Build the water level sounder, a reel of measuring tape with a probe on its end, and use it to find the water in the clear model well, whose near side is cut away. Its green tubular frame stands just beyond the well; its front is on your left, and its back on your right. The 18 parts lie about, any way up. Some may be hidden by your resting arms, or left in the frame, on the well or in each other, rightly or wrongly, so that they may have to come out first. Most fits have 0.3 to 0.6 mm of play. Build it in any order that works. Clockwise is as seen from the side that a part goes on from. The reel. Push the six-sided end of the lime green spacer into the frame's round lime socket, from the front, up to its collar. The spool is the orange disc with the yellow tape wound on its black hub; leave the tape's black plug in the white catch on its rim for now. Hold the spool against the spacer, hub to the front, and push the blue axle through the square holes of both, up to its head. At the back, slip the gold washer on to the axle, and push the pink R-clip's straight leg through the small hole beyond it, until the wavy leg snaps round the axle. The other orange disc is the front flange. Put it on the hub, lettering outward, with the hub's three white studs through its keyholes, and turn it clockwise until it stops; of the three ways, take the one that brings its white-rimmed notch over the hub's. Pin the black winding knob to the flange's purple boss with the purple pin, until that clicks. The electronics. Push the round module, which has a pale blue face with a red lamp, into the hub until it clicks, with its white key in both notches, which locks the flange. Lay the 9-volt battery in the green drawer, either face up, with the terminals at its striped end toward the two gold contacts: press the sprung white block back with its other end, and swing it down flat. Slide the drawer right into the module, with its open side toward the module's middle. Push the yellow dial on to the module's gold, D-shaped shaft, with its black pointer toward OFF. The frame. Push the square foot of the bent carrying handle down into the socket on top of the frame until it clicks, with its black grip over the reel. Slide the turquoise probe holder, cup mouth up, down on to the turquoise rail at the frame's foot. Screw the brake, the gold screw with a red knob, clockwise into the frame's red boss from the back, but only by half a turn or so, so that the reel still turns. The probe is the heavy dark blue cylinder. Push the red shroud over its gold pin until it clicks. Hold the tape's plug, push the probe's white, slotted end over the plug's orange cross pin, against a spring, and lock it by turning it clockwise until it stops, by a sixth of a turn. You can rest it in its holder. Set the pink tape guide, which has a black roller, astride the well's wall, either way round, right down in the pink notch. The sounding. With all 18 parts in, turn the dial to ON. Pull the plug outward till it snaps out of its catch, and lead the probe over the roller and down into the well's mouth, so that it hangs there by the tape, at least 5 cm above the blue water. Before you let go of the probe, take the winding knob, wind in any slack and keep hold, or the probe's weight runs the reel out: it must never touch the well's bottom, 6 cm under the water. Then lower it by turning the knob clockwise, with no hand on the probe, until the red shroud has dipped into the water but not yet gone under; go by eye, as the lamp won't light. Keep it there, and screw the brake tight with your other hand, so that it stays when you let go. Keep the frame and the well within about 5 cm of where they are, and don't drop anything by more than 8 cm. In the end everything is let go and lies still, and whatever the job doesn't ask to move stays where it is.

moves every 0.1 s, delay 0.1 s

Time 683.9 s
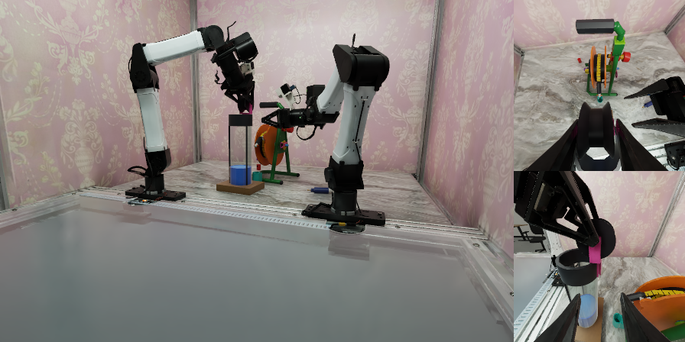C511 R506507518406509533533499594051 L490492523533571562587503451047

L500498500500500497500
hold
R509500497500500499500 L500499500500500497513
R518501494499500498500 L500499500500500498513
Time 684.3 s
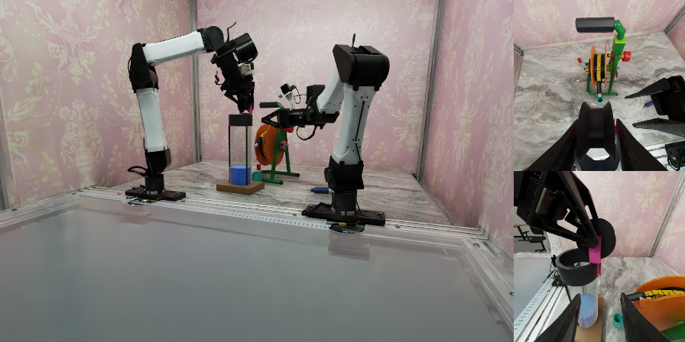C511 R506507518406509533533499594051 L490492523534570562587502451050

R519505491498499494500 L497492494500500499507
R517511490497498489500 L494486487
R511518490495497486500 L488477481
R511524490493497484500 L485473477
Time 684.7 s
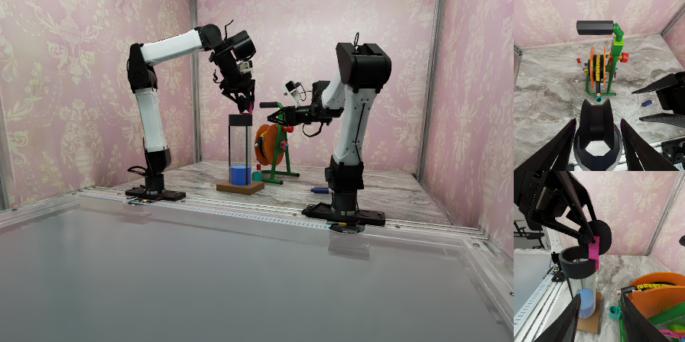C511 R511505518407515534534494594051 L490488520538570561586498449060

R512529489491497483500 L488470488500494499500
R513531488490497483500 L492468499499490496500
R517536487489498478500 L498465523499485490488
R520543486487498473500 L501463540498483487488
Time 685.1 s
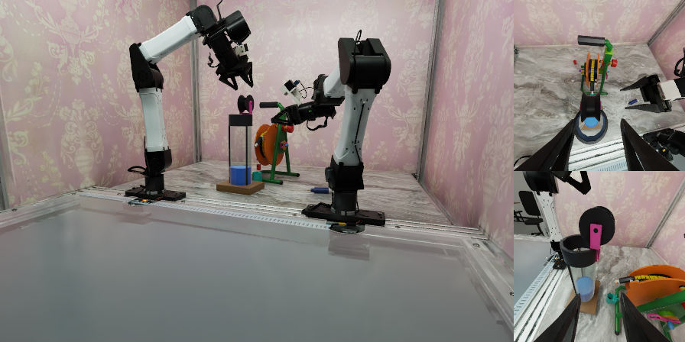C511 R514507516410528533531492595051 L489477516542568560587489452057

R525550483485498467500 L495466555499484489494
R528554479483497463500 L492469558500489492500
R534559475481497458500 L486485557500499502500
R538561472480497454500 L485495557501506509500
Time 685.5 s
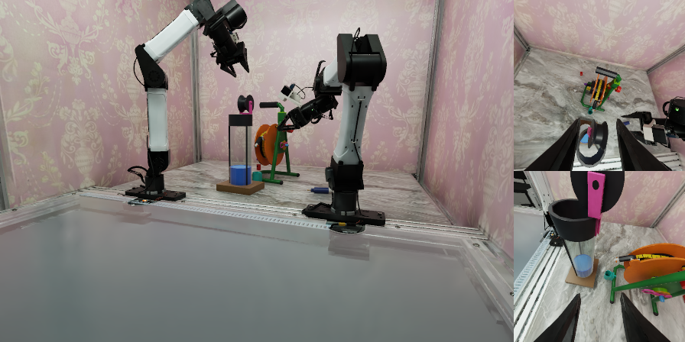C511 R521515516422555530529489595051 L485464534538562568592475471048

R541562469480496451500 L493515556500514517500
R542560468479495449500 L503528554499521522500
R545558469480496448500 L517541551497524522500
R548555471480496447500 L526550549495525520500
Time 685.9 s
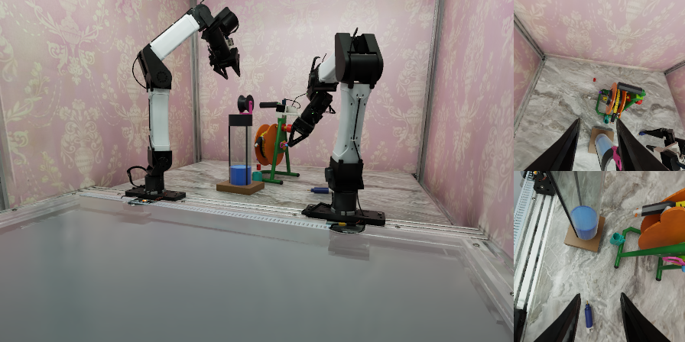C511 R530530511454586520523490597051 L477467554530568567594488469048

R551552471481497447500 L531553547495524516500
R552549472482497448500 L531551547495522511500
R551546473483498452500 L531548546497519507500
R549546472484500457500 L530547546497517505500
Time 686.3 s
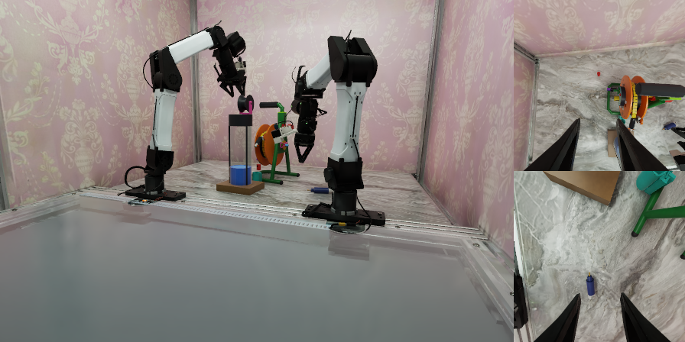C511 R540543508498600508514493599051 L481485569527579555589502454048

R541542474486501469500 L529546543498515503500
R532535479490501480500 L527546541498513502500
R522523484493500488500 L524548540498511501500
R515514485493500492500 L524550540498510500500
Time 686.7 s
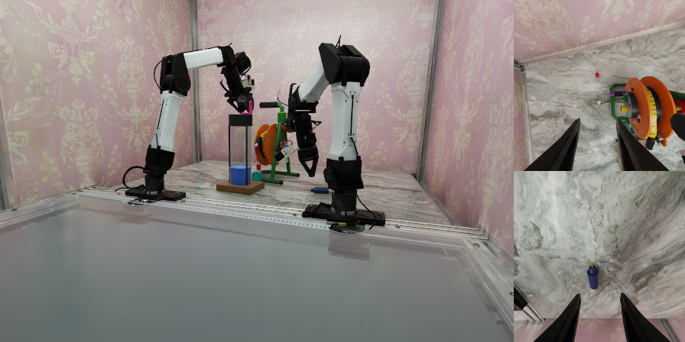C511 R548554505523597501513496599051 L487500581528583548583505444048

R511510485492500494500 L523555541498509500500
R511510482491500494500 L523560541498509500500
R511510481491500494500 L522563540499508499500
R511510480490500494500 L520564539499507498500
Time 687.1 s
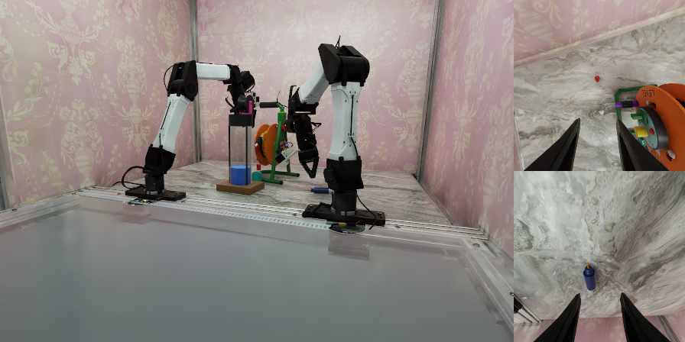C511 R549555506525597503513494599051 L492521594528586542579505438048

R509509482491500495500 L519565536499507498500
R507505486493500497500 L518565536499506497500
R504502491496500498500 L518564532500505497500
R502500494 L517563529500505497500
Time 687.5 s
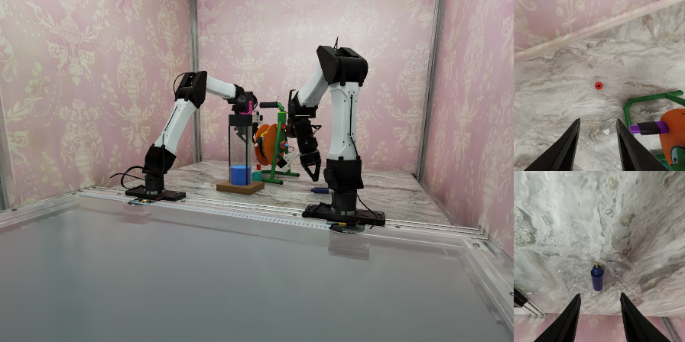C511 R551557502528596497512500599051 L495539602529587539577504436048

R501500497 L517550524501504497500
L518539520501503497500
L514521514501503497500
L511508510502502497500
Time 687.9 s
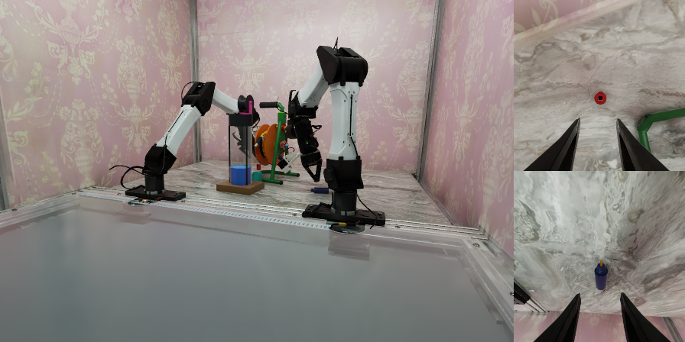C511 R551557501529595495512501599051 L497555608529588537575503434048

L509499508502502496500
L508497507502502496500
L507498506502502497500
L506498505501502497500
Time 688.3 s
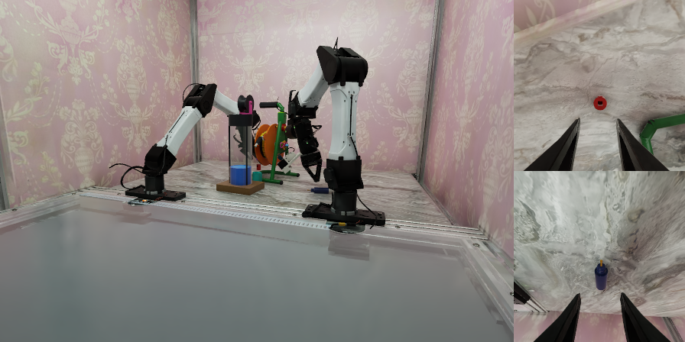C511 R551557501529595495512501599051 L499556609530588537575502434048

L505499505
L503501503
L501505501
L500506499
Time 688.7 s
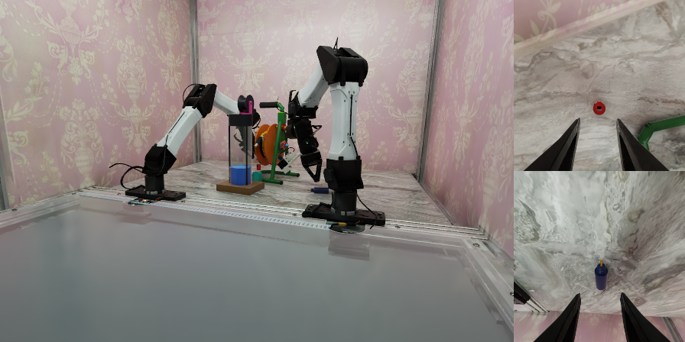C511 R551557501529595495512501599051 L500555610533586538574501433048

L499504499
hold
hold
hold
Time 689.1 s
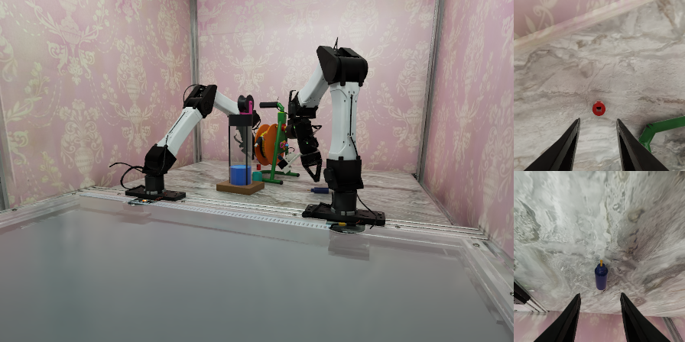C511 R551557501529595495512501599051 L500556610533586538574501433048

R502507501 L502506501
R504514501 L504512503
R504513501 L504512503
R504514503 L505513504
R504515505 L506508505501501500500
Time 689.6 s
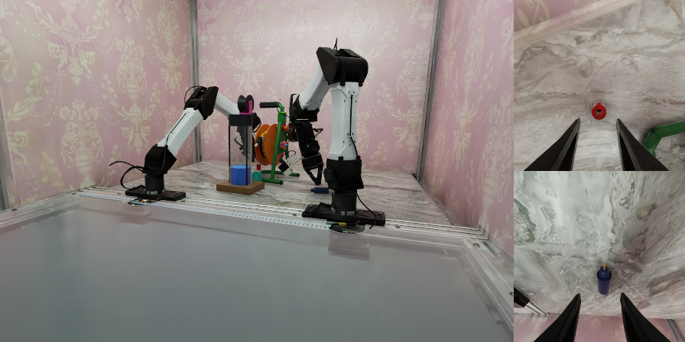C511 R553560500529596495514501599051 L500560611532587536574501433048

R504516504 L507506506
R503513504 L506504504
R503511505 L506504503
R503511505 L506504502
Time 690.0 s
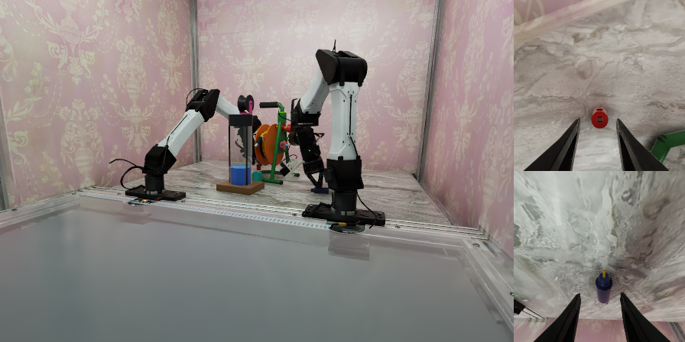C511 R554564500529596495514501599051 L501563612533587537574501432048

R504512503 L507504503
R503512503 L506505502
R503512503 L506505503
R502509503 L505503502
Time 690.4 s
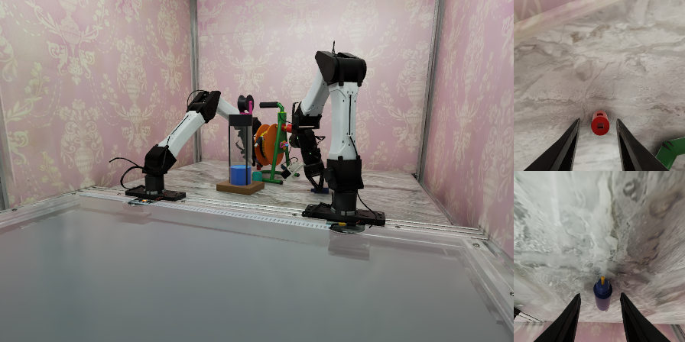C511 R554566500529596495514500599051 L502565613533587537574501432048

R502507503 L505500501
R502504503 L505498500
R502503502 L504497500
R502503501 L504498501
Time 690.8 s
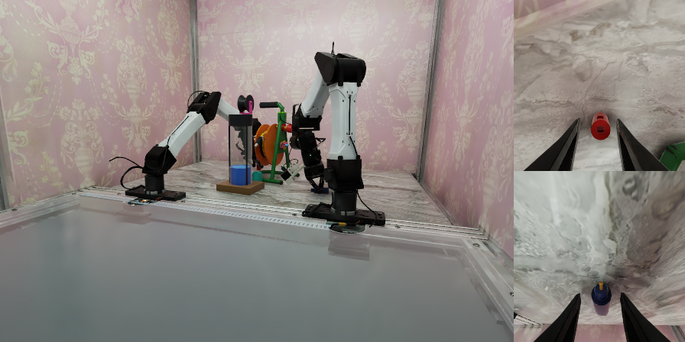C511 R555567501529596496514500599051 L502566613533587537574501432048

R501503501 L504498501
R501503501 L503498501
R501502501
hold
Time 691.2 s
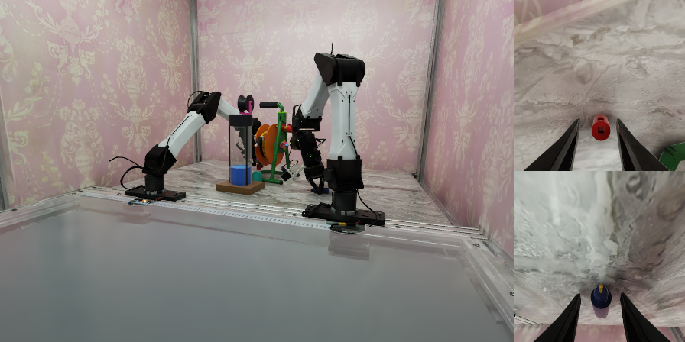C511 R555568501529596495513501599051 L502565614533587538574501432048

hold
R500500500500500500460 L500501499500500500460
R500500500500500500460 L500501499500500500460
R500500500500500500467 L500500499500500500472
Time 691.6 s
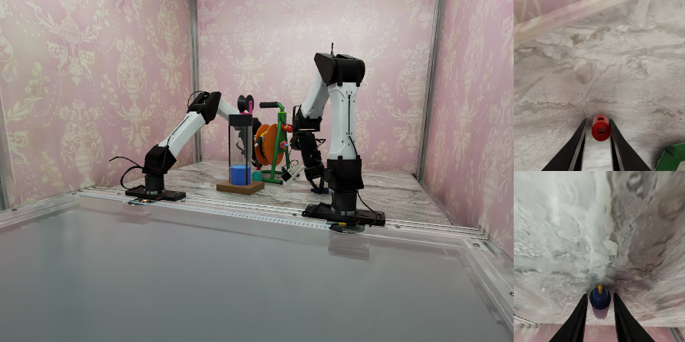C511 R555568501529596496512501599027 L502565614533587538574501432025

R500500500500500500479 L500501499500500500480
R500500500500500500479 L500501499500500500480
R500500500500500500479 L500501499500500500480
L500501498
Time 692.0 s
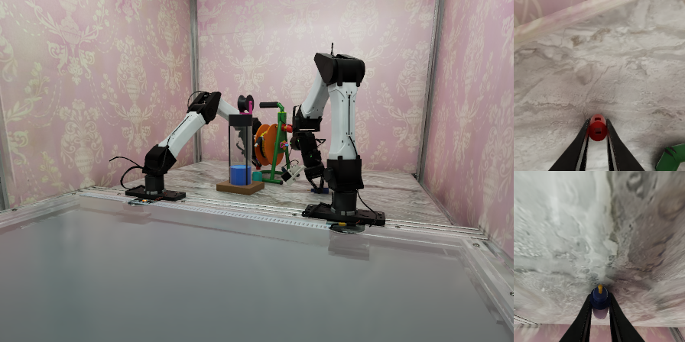C511 R555568501529596496512501599021 L503565614533586538574501432021

L500501498
L499501498
L499501498
L499501498
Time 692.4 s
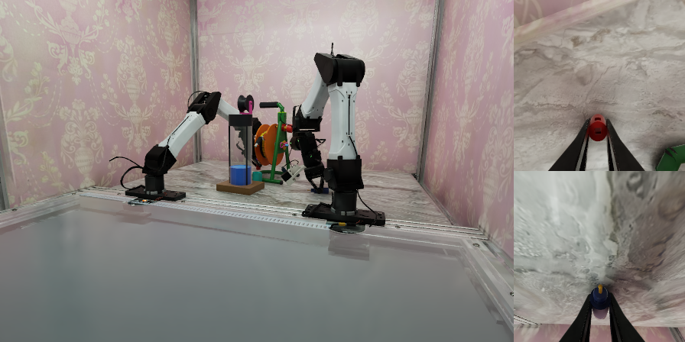C511 R555568501529596496512501599021 L503565614534586538574501432021

L499501497
L498501497
L498501497
L498501497
L498501497
L498501497
L498501497
L498501497
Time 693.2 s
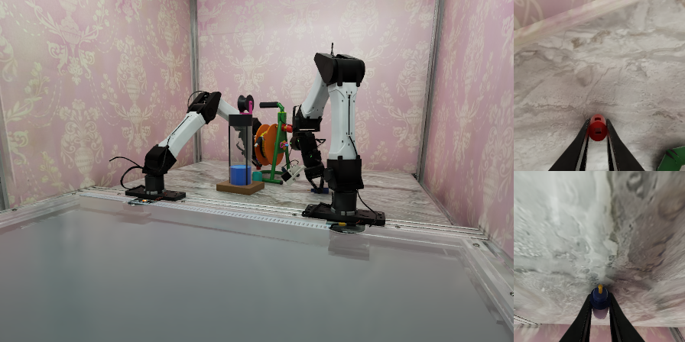C511 R555568501529596496512501599021 L503565614534586539574501432021

R500490500 L498490497
R500481500 L498479497
R495467499501500504490 L502459496499500499490
R490454501502501509490 L506438499501501497490
R478456501505501522490 L518417502506502490490
R467465497506501533490 L528406501509502484490
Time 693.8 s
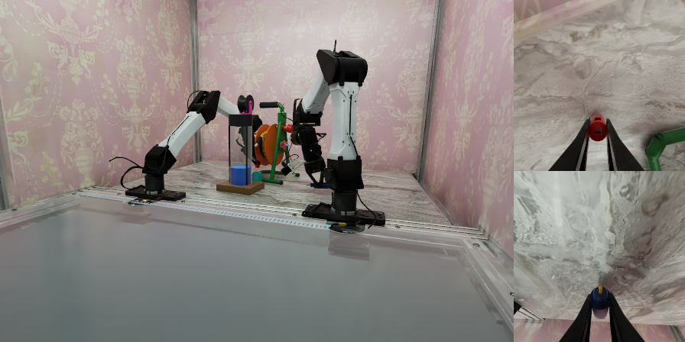C511 R554562501525597496513501599021 L502559612532588535573500432021

R458478491505500541490 L531405494508503481490
R449485490505498547490 L533403491508503479490
R444488491506497550490 L531401488508504478490
R441486496509497553490 L528401484507504478490
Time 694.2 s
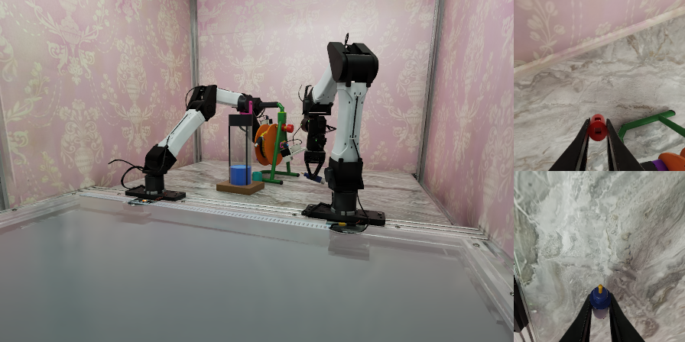C511 R546557498491600499516502599021 L510539610543582537571494430021

R439482501511498554490 L525400479507504478490
R438478504513498555490 L524400475506505478490
R439474506514498554490 L521404470505505479490
R441471507515499554490 L519407469505506479490
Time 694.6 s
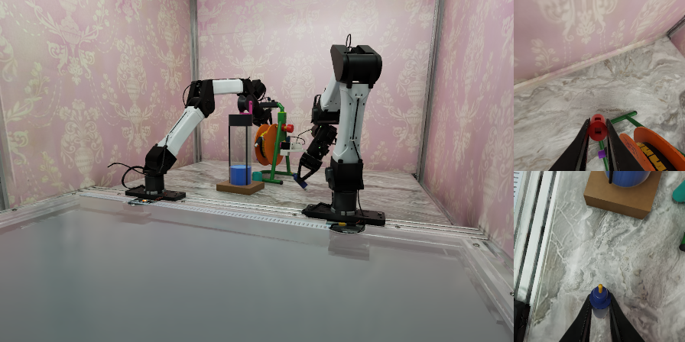C511 R533558494449586503517507598021 L517517603557573537567485427021

R447468509515499551490 L514414465504506480490
R452466510515500548490 L511416463503506481490
R460467513514500541490 L509415459503506481490
R467470513513498534490 L509413454503507480490
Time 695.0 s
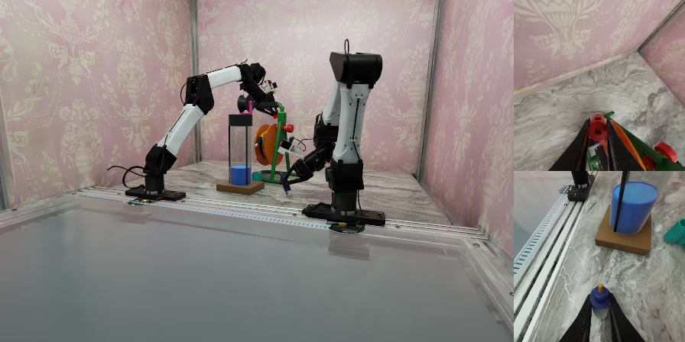C511 R521559492421560510518507598022 L522499593568565534561477424021

R472473512512497530490 L506416447501508480490
R475476510511496527490 L504416444500509480490
R481483507510496521490 L501417441499509480490
R486489507510495515490 L499422439498509481490
